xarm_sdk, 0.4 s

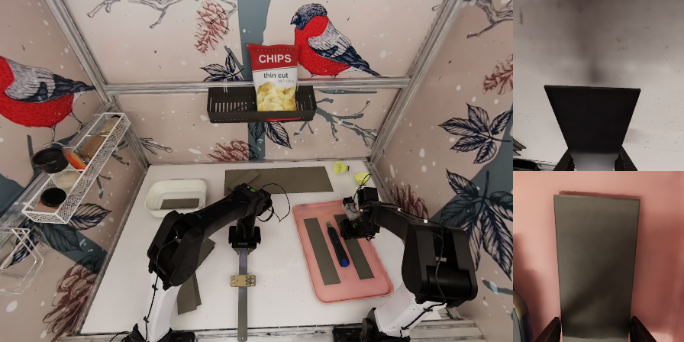R 333 -343 18, 22 3 -97, 10 -99 -1, 50. L 253 62 64, -26 10 -96, 1 -99 -10, 27. Camera -62 18 811, 68 -1 -73, -2 -100 -1
right.set_servo_cartesian([332.9, -342.9, 18.4, -179.7, -12.9, 5.7])
right.set_gripper_position(479)
left.set_servo_cartesian([253.2, 62.0, 63.8, -173.9, 14.9, 2.3])
left.set_gripper_position(258)

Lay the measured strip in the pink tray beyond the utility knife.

right.set_servo_cartesian([333.9, -343.8, 20.6, -180.0, -13.3, 5.9])
right.set_gripper_position(368)
left.set_servo_cartesian([253.2, 62.0, 63.8, -173.9, 14.8, 2.3])
left.set_gripper_position(124)
